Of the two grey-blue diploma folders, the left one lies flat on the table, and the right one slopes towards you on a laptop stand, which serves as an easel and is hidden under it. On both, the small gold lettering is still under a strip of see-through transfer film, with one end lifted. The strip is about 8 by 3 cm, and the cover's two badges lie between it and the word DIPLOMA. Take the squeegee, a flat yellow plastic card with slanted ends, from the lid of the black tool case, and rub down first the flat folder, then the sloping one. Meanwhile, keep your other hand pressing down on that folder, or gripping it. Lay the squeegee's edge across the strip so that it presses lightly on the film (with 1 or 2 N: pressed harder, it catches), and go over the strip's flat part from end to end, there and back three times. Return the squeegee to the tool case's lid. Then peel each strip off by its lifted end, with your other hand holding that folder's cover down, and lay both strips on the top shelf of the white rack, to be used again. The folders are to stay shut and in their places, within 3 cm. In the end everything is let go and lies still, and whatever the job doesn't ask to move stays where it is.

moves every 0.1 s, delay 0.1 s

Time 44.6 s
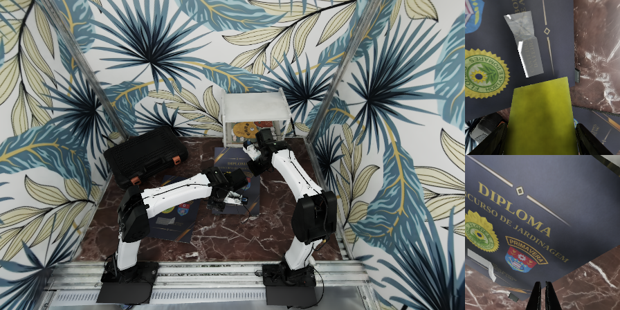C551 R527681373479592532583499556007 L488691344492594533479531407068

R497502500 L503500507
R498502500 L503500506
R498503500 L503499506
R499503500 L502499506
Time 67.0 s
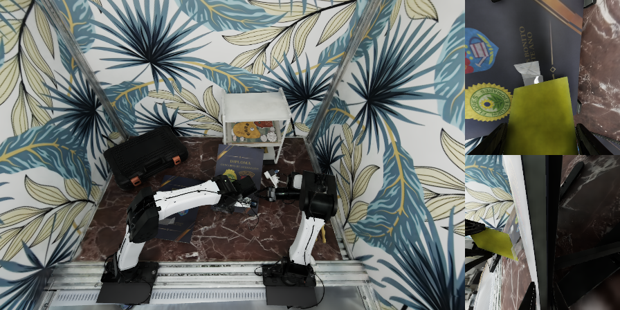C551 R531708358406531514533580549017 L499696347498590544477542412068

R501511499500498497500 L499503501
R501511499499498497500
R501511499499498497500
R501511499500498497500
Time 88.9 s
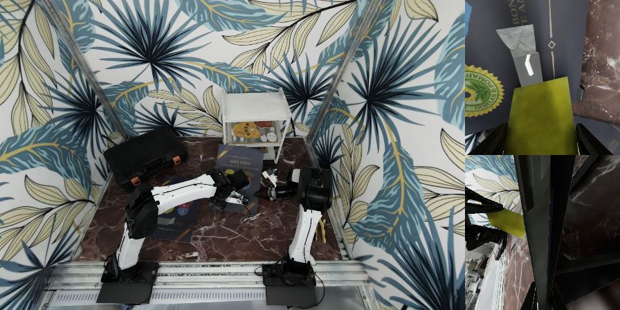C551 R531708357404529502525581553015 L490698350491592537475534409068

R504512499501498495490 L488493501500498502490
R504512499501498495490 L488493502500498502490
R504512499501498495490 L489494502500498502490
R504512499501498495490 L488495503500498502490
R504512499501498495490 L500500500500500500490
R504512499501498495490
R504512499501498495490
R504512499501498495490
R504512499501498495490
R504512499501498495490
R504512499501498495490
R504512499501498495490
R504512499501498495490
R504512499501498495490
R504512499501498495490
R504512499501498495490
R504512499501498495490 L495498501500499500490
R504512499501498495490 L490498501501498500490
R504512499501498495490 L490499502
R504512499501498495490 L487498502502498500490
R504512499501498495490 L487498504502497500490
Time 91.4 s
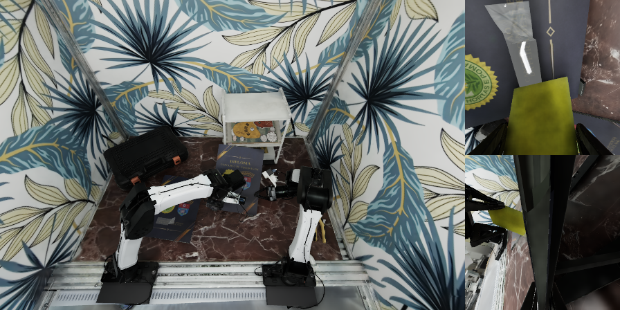C551 R531708357404529502525581553015 L486699350489592538477535409068

R504512499501498495490 L499493501
R504512499501498495490 L500492502
R504512499501498495490 L500494503
R504512499501498495490 L501495504
R504512499501498495490 L501496504
R504512499501498495490 L500500500500500500490
R504512499501498495490
R504512499501498495490
R504512499501498495490
R504512499501498495490
R504512499501498495490
R504512499501498495490
R504512499501498495490
R504512499501498495490
R504512499501498495490
R504512499501498495490
R504512499501498495490
R504512499501498495490 L499498497
R504512499501498495490 L499496493500501500490
R504512499501498495490 L502490495501501498490
R504512499501498495490 L506483498503501496490
R504512499501498495490 L506487501502501496490
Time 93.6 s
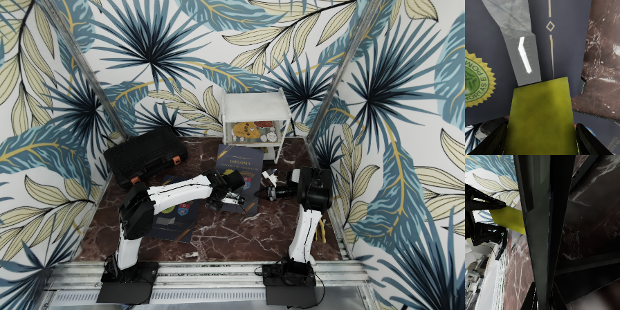C551 R531708357404529502525581553015 L485699350489592539477535409068

R504512499501498495490 L507490502502501497490
R504512499501498495490 L507491502502501497490
R504512499501498495490 L507491502502501497490
R504512499501498495490 L506492501502501498490
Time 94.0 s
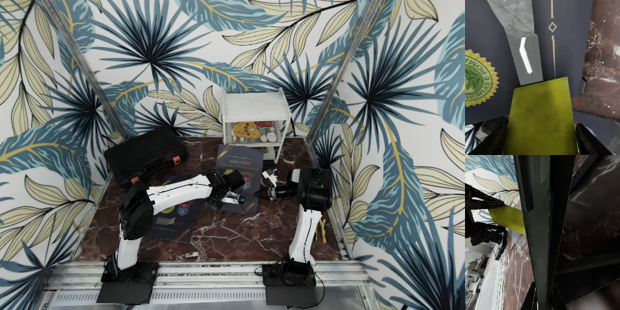C551 R531708357404529502525581553015 L485698351489591539477536409068

R504512499501498495490 L506492501
R504512499501498495490 L506492501
R504512499501498495490 L505493500
R504512499501498495490 L503496499
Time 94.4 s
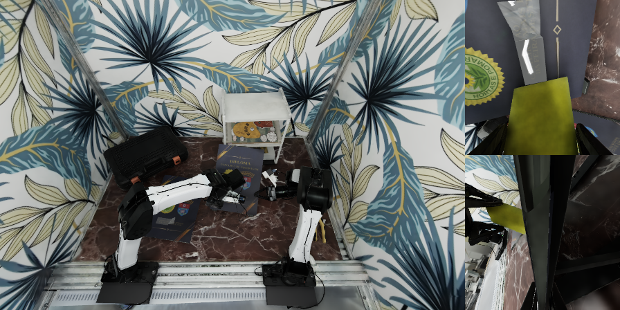C551 R531708357404529502525581553015 L486697351490591540478537410068

R504512499501498495490 L502498498
R504512499501498495490 L501498499
R504512499501498495490
R504512499501498495490
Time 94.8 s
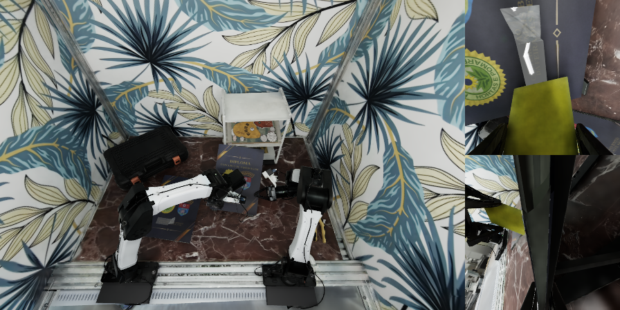C551 R531708357404529502525581553015 L487697351491591540477538410068

R504512499501498495490
R504512499501498495490
R504512499501498495490
R504512499501498495490
R504512499501498495490
R504512499501498495490 L500498500
R504512499501498495490 L501499500
R504512499501498495490 L501501501
R504512499501498495490 L501503501
R504512499501498495490 L501504501
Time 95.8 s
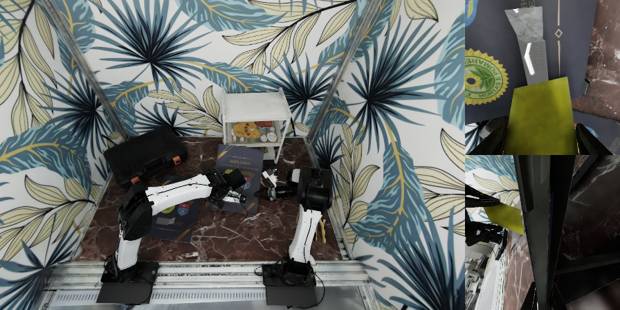C551 R531708357404529502525581553015 L487696351491591541477538410068

R504512499501498495490 L500505502500500499490
R504512499501498495490 L500506502
R504512499501498495490 L499507502
R504512499501498495490 L498507501
R504512499501498495490 L497509501
R504512499501498495490 L497510501
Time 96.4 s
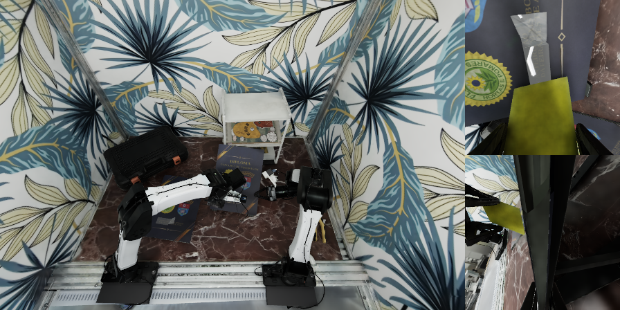C551 R531708357404529502525581553015 L488696352493591542477539411068

R504512499501498495490 L496511502
R504512499501498495490 L500500500500500500490
R504512499501498495490 L500500500
R504512499501498495490
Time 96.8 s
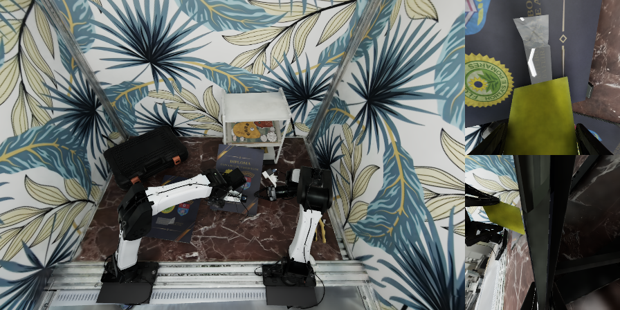C551 R531708357404529502525581553015 L489696352494590542477540411068

R504512499501498495490 L498500502
R504512499501498495490 L498501501
R504512499501498495490 L498501501
R504512499501498495490 L499502501
R504512499501498495490 L499501501
R504512499501498495490
R504512499501498495490
R504512499501498495490 L499502500
R504512499501498495490
R504512499501498495490 L500502500
R504512499501498495490 L499502500
R504512499501498495490 L499502500
R504512499501498495490 L499502500
R504512499501498495490 L499502499
R504512499501498495490 L499502499
R504512499501498495490 L499502499
R504512499501498495490 L499502499
R504512499501498495490
R504512499501498495490
R504512499501498495490 L499502500
R504512499501498495490
R504512499501498495490
R504512499501498495490
R504512499501498495490
R504512499501498495490
R504512499501498495490
R504512499501498495490
R504512499501498495490 L498502499
R504512499501498495490 L497504499
R504512499501498495490 L496506500499500501490
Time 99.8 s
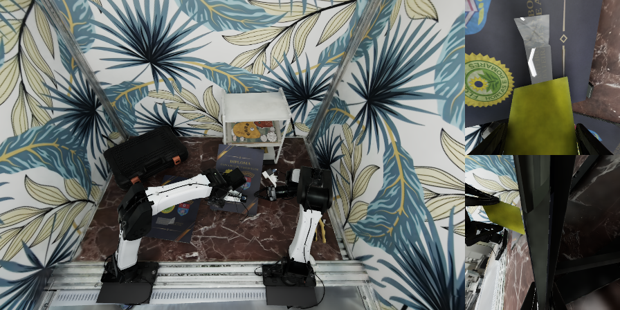C551 R531708357404529502525581553015 L488697352492591542477539411068

R504512499501498495490 L497504501
R504512499501498495490 L498502502
R504512499501498495490 L498501502
R504512499501498495490 L500500502
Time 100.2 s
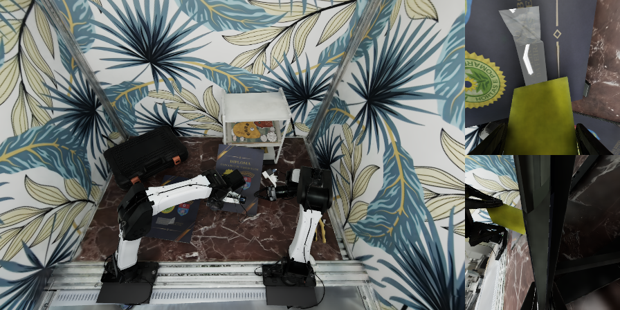C551 R531708357404529502525581553015 L487698351492591541476538411068

R504512499501498495490 L500499502
R504512499501498495490 L500499502
R504512499501498495490 L500499502
R504512499501498495490 L500499502
R504512499501498495490 L500498502
R504512499501498495490 L500500500500500500490
R504512499501498495490
R504512499501498495490
R504512499501498495490
R504512499501498495490
R504512499501498495490
R504512499501498495490
R504512499501498495490
R504512499501498495490
R504512499501498495490
R504512499501498495490
R504512499501498495490
R504512499501498495490 L504499499
R504512499501498495490 L508499498500501499490
R504512499501498495490 L513500498501502499490
R504512499501498495490 L518500498501503499490
R504512499501498495490 L523500499501503498490
R504512499501498495490 L529502498501504498490
R504512499501498495490 L533503497502505497490
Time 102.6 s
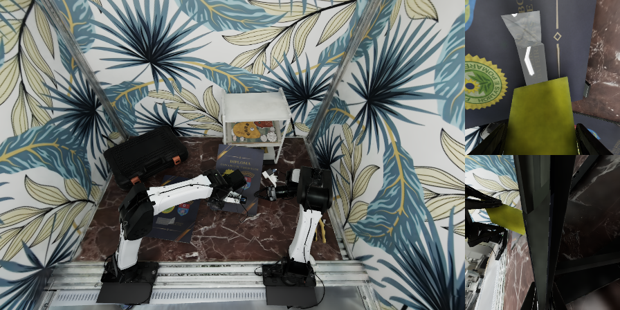C551 R531708357404529502525581553015 L490697351492591542475539411068

R504512499501498495490 L531505496501505497490
R504512499501498495490 L524505498501504498490
R504512499501498495490 L521505499501503498490
R504512499501498495490 L520505500501503498490
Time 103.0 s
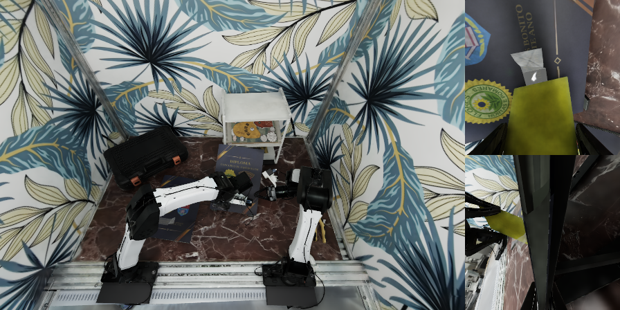C551 R531708357404529502525581553015 L495698350495590543473540412068

R504512499501498495490 L520505499501503498490
R504512499501498495490 L520505499501503498490
R504512499501498495490 L519505500501503498490
R504512499501498495490 L514505500500502498490
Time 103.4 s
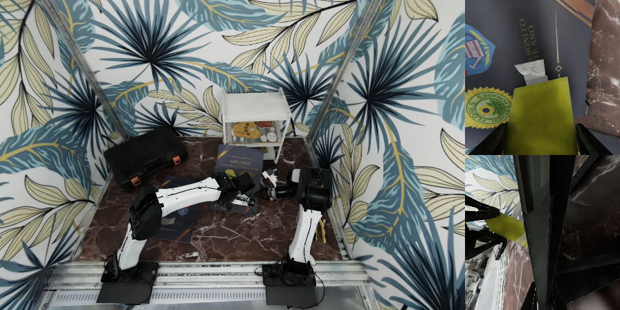C551 R531708357404529502525581553015 L498698350496590543472540413068

R504512499501498495490 L509503500
R504512499501498495490 L508503500
R504512499501498495490 L508504501
R504512499501498495490 L509505501
R504512499501498495490 L509506501
R504512499501498495490 L500500500500500500490
R504512499501498495490
R504512499501498495490
R504512499501498495490
R504512499501498495490
R504512499501498495490
R504512499501498495490
R504512499501498495490
R504512499501498495490
R504512499501498495490
R504512499501498495490
R504512499501498495490
R504512499501498495490 L496499500
R504512499501498495490 L492499501500499501490
R504512499501498495490 L487498501499498501490
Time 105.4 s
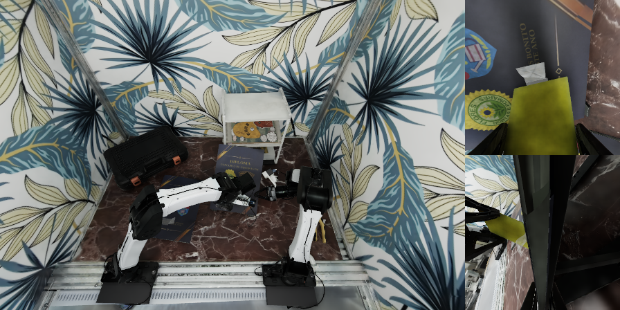C551 R531708357404529502525581553015 L498698350497590543472541413068

R504512499501498495490 L482497501499497502490
R504512499501498495490 L475497502499496502490
R504512499501498495490 L471496504499495502490
R504512499501498495490 L469494505499494502490
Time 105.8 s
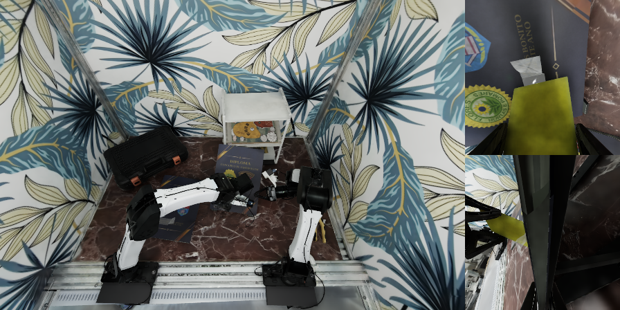C551 R531708357404529502525581553015 L495698350496590543472540413068

R504512499501498495490 L471493506499494502490
R504512499501498495490 L477495506500495502490
R504512499501498495490 L479496505500496502490
R504512499501498495490 L480497505500496502490
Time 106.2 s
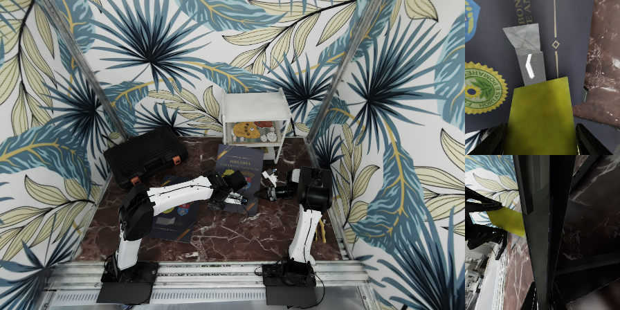C551 R531708357404529502525581553015 L489698351494591541475539411068

R504512499501498495490 L480497506500496502490
R504512499501498495490 L484498506500497502490
R504512499501498495490 L486497505500497502490
R504512499501498495490 L488496503
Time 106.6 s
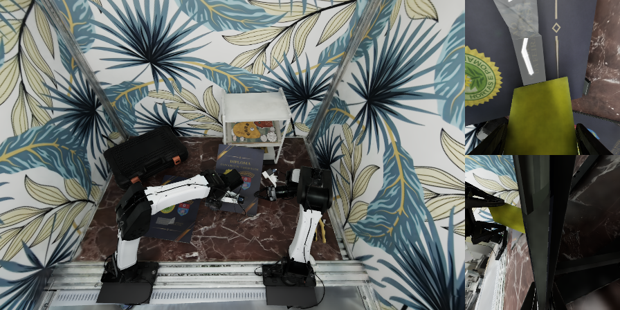C551 R531708357404529502525581553015 L485698352492591540477538410068

R504512499501498495490 L492494502
R504512499501498495490 L495493501
R504512499501498495490 L496493501
R504512499501498495490 L496494502
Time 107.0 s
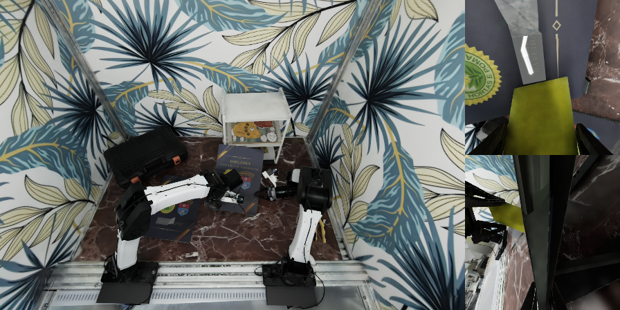C551 R531708357404529502525581553015 L485699352491591540477537410068

R504512499501498495490 L496495504
R504512499501498495490 L497497505
R504512499501498495490 L500500500500500500490
R504512499501498495490
R504512499501498495490
R504512499501498495490
R504512499501498495490
R504512499501498495490
R504512499501498495490
R504512499501498495490
R504512499501498495490
R504512499501498495490
R504512499501498495490
R504512499501498495490
R504506500500499497490 L498497498
R503499500499501499490 L497494496
R503499500499501499531 L492486491
R503500500499500499531 L487477485
R503498501500501500523 L479464479501499499490
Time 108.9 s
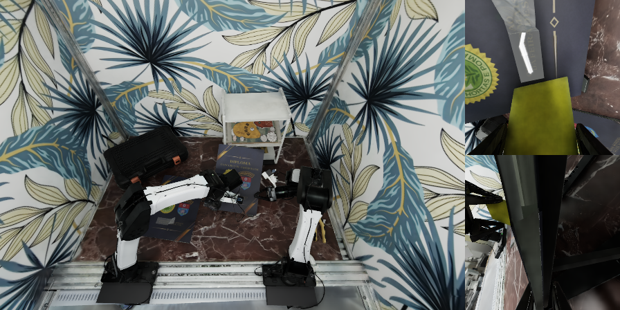C551 R531710355405533499528581552032 L483698351490591539477537410068

R500490507502504505500 L475454476502498498490
R502486509503505507500 L466455488506488492490
R504483510503505508500 L458461503510478487490
R511481510504505508500 L456477524514468482490
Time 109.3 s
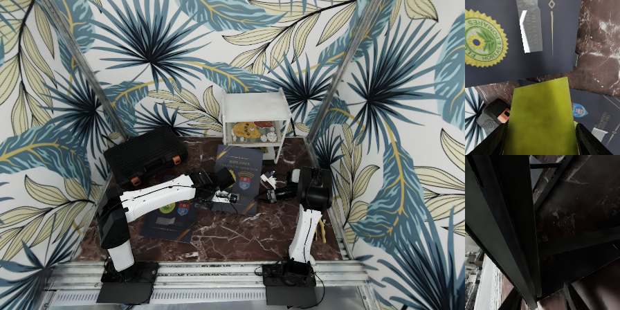C551 R532712353407537496530581551044 L476686346493590542483540410068

R518481510504505508500 L458487542517462478490
R528479510505505508500 L465493553520460475490
R533478508505505508500 L471494557522459473490
R531467498508502506500 L475490559524459472490
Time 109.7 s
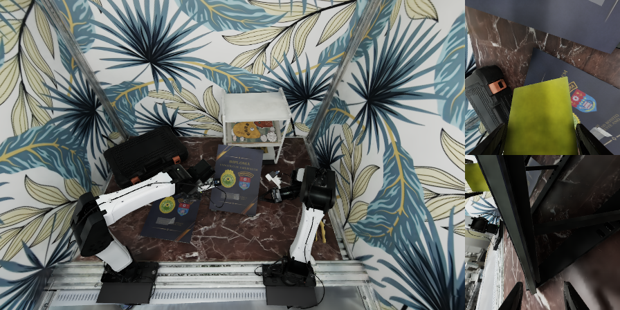C551 R539711354407536497530581550044 L459685355489586549523550417068

R527456489511500504500 L475487560526459471490
R512442477519496502500 L474485561527459470490
R501429471529494500500 L472486561527458471490
R477429467528492497500 L472487561527458471490
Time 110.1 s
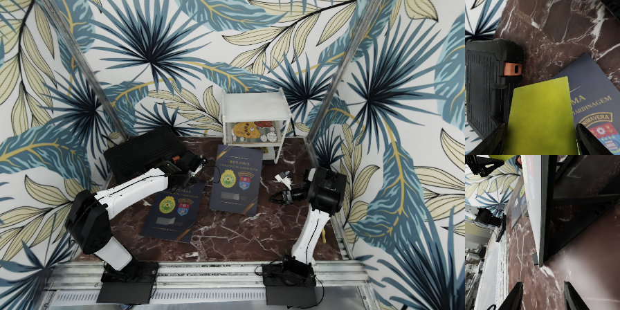C551 R547703348407538495528577557044 L448685371485578560564554446068

R459437468523491495500 L471492562526458472490
R438459476520492496500 L470494561525458472490
R424477486519493497500 L470490563526457472490
R419489496520497499500 L470485564528457472490
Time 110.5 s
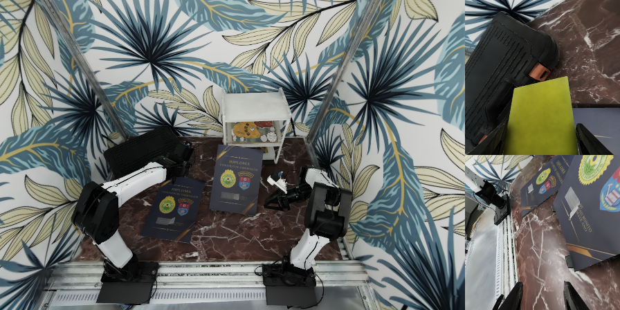C551 R534689334414549489524559577044 L437687387475571566590543489068

R417491506522499501500 L469485563529457472490
R415488513523501503500 L468497557527459474490
R413485516523500504500 L469508552525461476490
R412483516522500505505 L479520536519472483490
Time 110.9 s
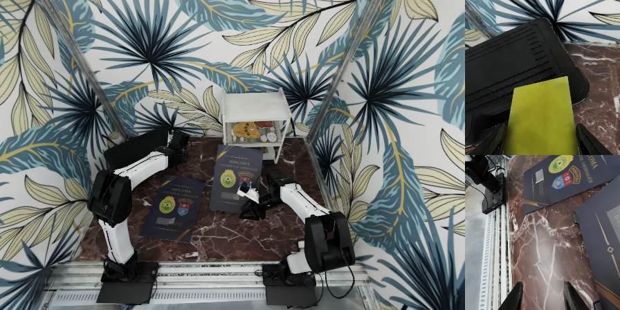C551 R509692326422561487519542589044 L427688404463564567592518534068

R410481514522499505505 L489526523514482489490
R410481511522498505500 L496524513510491494490
R410483509521496505500 L499523509508495496490
R413485512520496506500 L499518508506496498490
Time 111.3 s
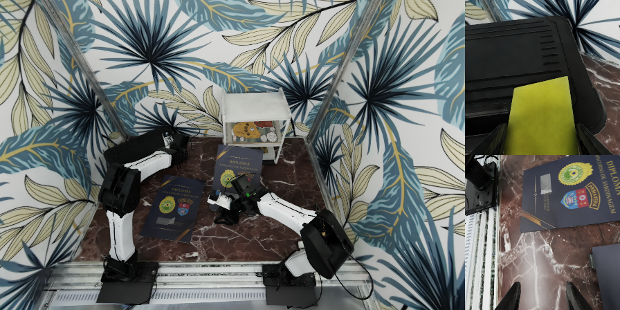C551 R484696323428569492514525596048 L424697410458562566586504551068

R416487512519496507500 L499512508506497499490
R426496512517496508500 L499506508505497500490
R433502511514495509500 L498503506505498500490
R443502510511495510500 L498502505504498500490
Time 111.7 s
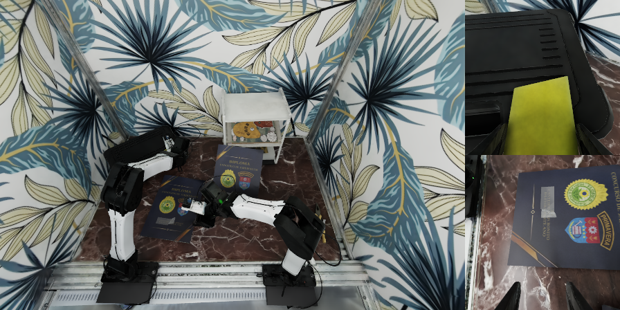C551 R463703324434575499509509599048 L424701411458561567585502552068

R448498510510495511500 L498503504503498500490
R456488508508495513500 L498502505503498501490
R462482506507495514500 L498501505502498501490
R469476504505495514500 L498501504502498501490
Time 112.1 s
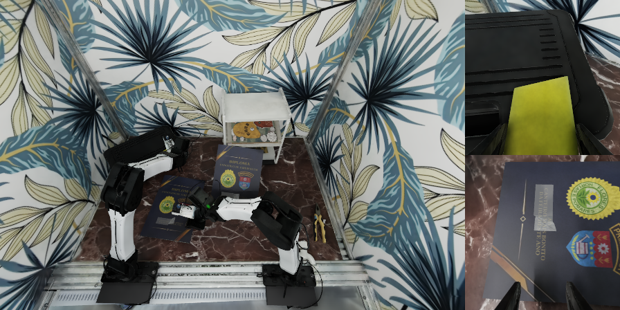C551 R455713326437577504509502600048 L424701411458561567585501552068

R473473502503494514500 L498501504
R475471501502494514500 L499499504
R476472500502494514500 L499498503
R478473499501494513500 L500497502
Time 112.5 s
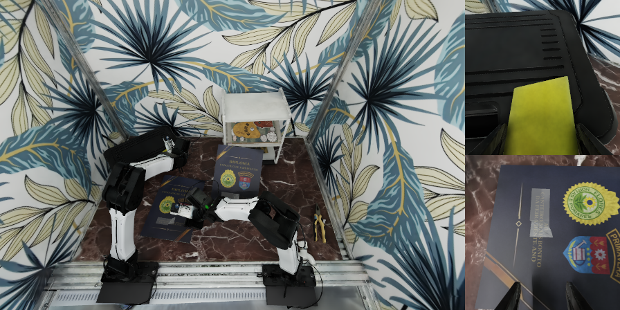C551 R453713327436577506509500600048 L424702411456560567584501554068

R478474498501494513500 L500497502
R480476497501494512500 L500498502
R485481496500494510500 L500498501
R490487495499495506500
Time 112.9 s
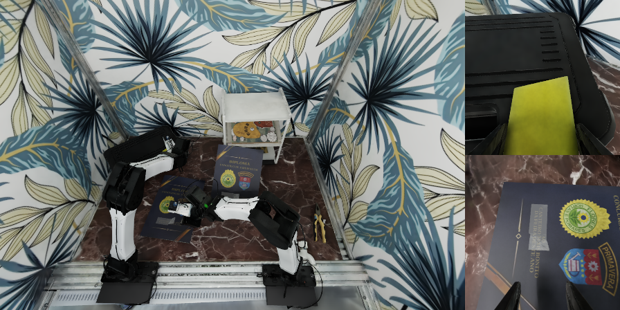C551 R449709328431572506507498600048 L424701412456559568584501554068

R495492495499497504500
R498495497
R501499498
R502501499
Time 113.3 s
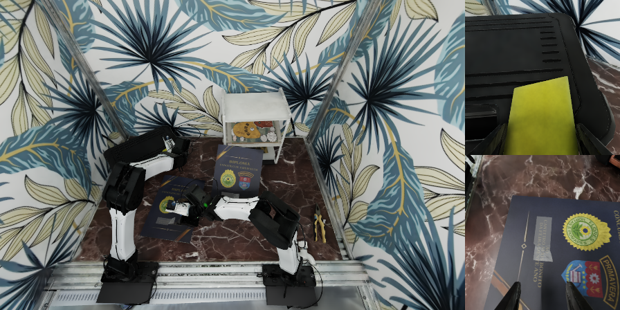C551 R447706327427568503504499600048 L424701412456559568584501554068

R503501499
R503501499
R503501499
R503501499
R503501500
R502500500
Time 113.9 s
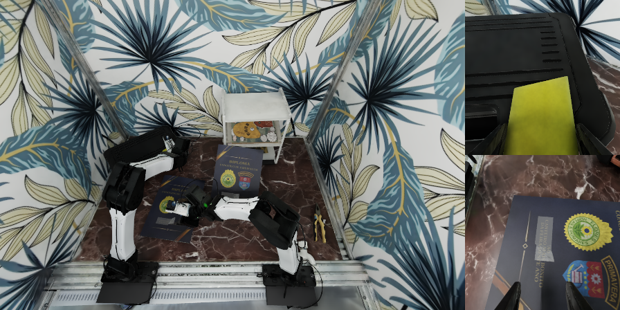C551 R447707326427569503504500600048 L423701412456559568584501554068

hold
hold
hold
hold
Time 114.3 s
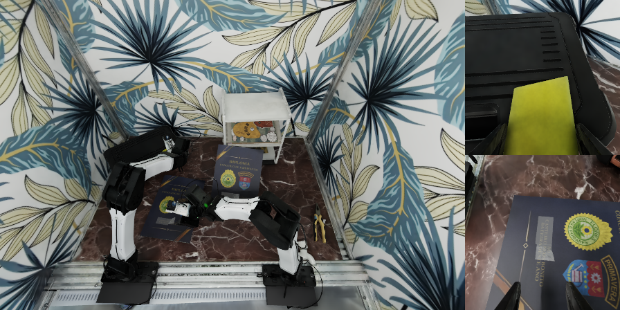C551 R447706326427568503504499600048 L423701412456559568584501554068

R501502501
hold
L500500500500500500516
L500500500500500500516
L500500500500500500513
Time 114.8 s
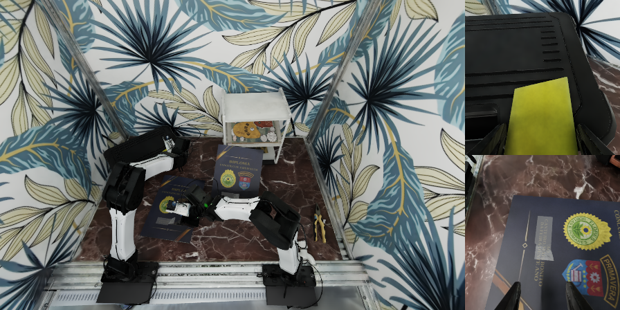C551 R447706326427568503504499600048 L423701412456559568584501554077

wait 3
L501496500
L501493499
L502482498
L502472496
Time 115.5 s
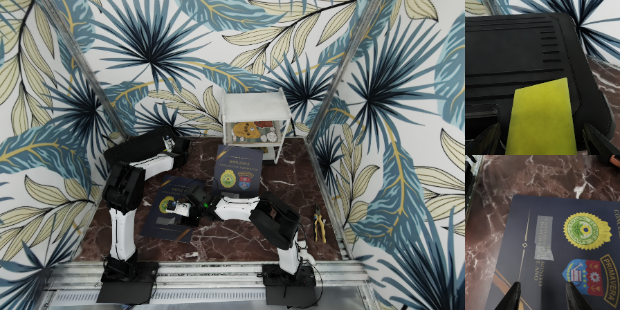C551 R447706326427569503504499600048 L423701412456560567584501554083

L506460486496505499495
L510449477492510499495
L515458461483520498486
L519474451474529498489
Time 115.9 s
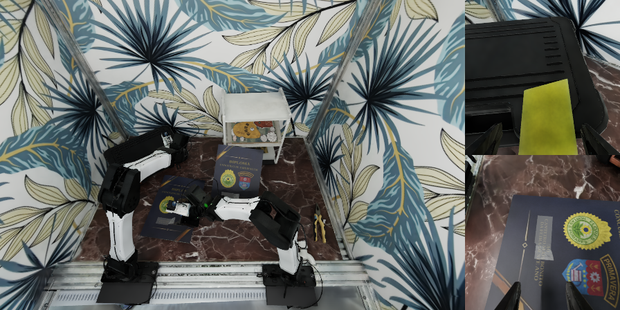C551 R447706326427569503504499600048 L423692409458563565586504551076

L522498440466536498483
L523516434460540499489
L525530429457542499485
L524534426456542499490
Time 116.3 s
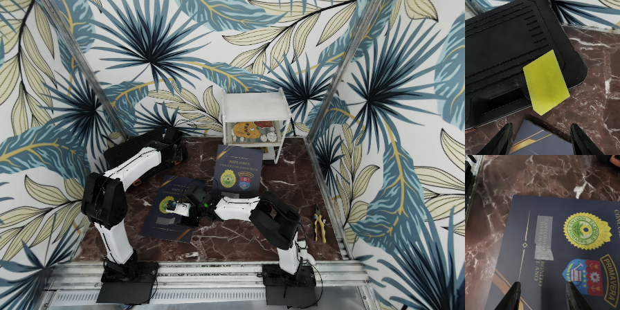C551 R447706326427569503504499600048 L429687395478580556597512522056

L523545428460540498491
L523553430463537498500
R499502500 L520559442471530497500
R498503500 L519559456479523497500
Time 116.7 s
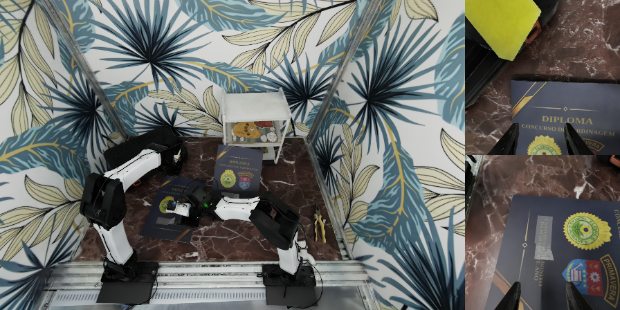C551 R447706326427569503504499600048 L433700377492596528598513484045

R494508500 L515555473487515497500
R491512500 L514550484492511497500
R485518501501499501500 L511536490497507497500
R480522501 L508526490499505497500
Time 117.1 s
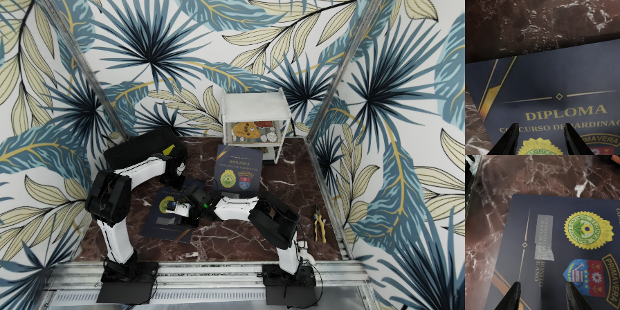C551 R447708326428569503504500600048 L434715369494599514595509471045

R477520503503499502500 L507520488500504497500
R474515505503500504500 L506518485499504497500
R475508506504500505500 L505517483499504497500
R477504507503501505500 L504521480498504498500
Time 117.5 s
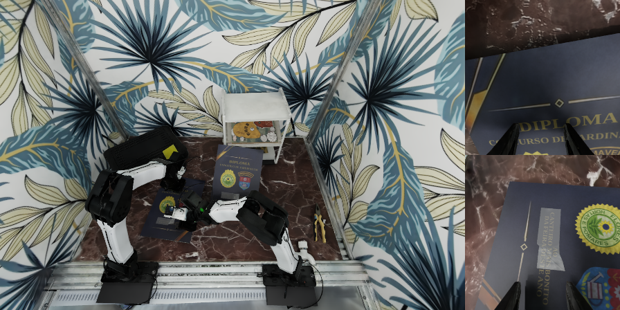C551 R443717325429570502503500600048 L434719368496598517595509470045

R480502506503501504500 L503523478496504498500
R482501505502500503500 L502526476494504499500
R485501504502500503500 L502526475492504500500
R487501504 L501527475491504500500
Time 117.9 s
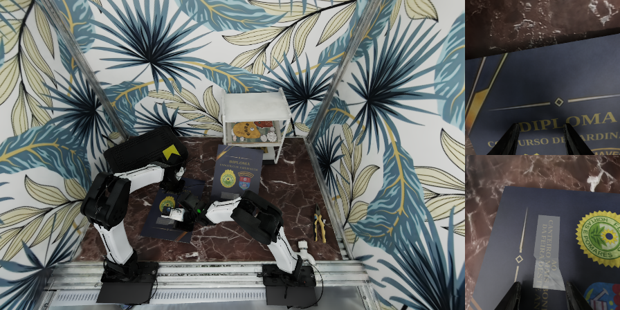C551 R440718326428569503503499600048 L434719368498598521595509471045

R490501503 L501527475491504501500
R490500503 L501527475490504501500
R491499502 L501527475490504501500
R491499502 L502527474490504501500
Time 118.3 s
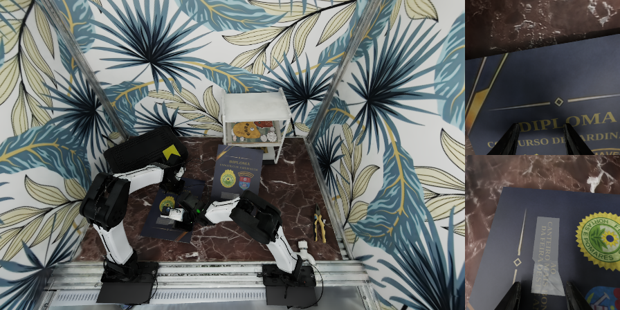C551 R439719326428569503504499600048 L434719368498597522595509471045

R491499502 L502527474490504501500
R493499502 L502527474490504501500
R496499502 L502527474489504501500
R498499501 L502527475489504501500
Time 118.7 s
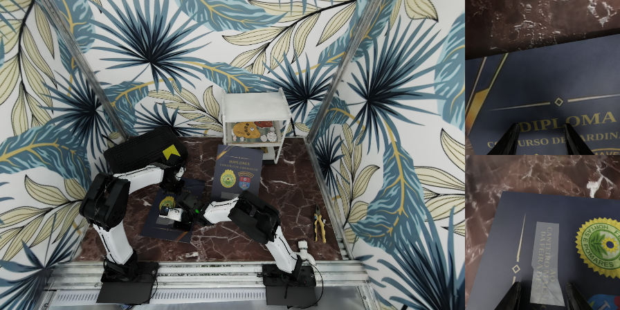C551 R437719327427568504503498600048 L434719368498597523595509471045

L502527475489504501500
L502527474489504501500
L502527474489504501500
L502527474489504501500
R500501500500500499473 L502527475489504501500
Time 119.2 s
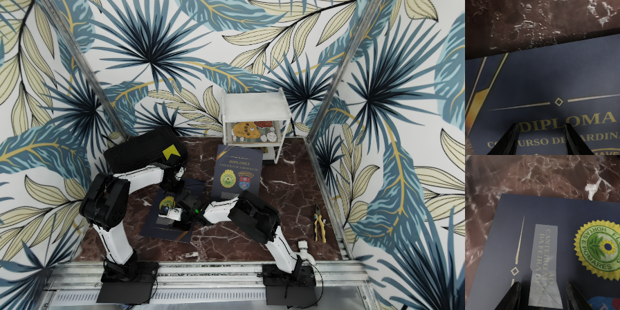C551 R437719327426567504504498600048 L434719368498597523595509471045

R500501500500500499473 L502527475489504501500
R501501500500500500485 L502527474489504501500
R501501499500500499495 L502527474489504501500
R501501499500500500495 L502527474489504501500
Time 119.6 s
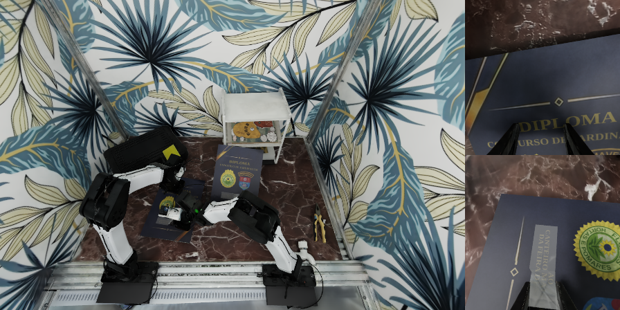C551 R437719327426568505504497600027 L434719368498597523595509471045

R501501499500500500495 L502527474489504501500
R501501499500500499505 L502527474489504501500
R501500499 L502527474489504501500
R501499499500500498500 L502527474489504501500
R501498499 L502527474489504501500
R501496499499500496500 L502527474489504501500
R501494499499500495500 L502527474489504501500
R501492499499500494500 L502527474489504501500
R501491499499500494500 L502527474489504501500
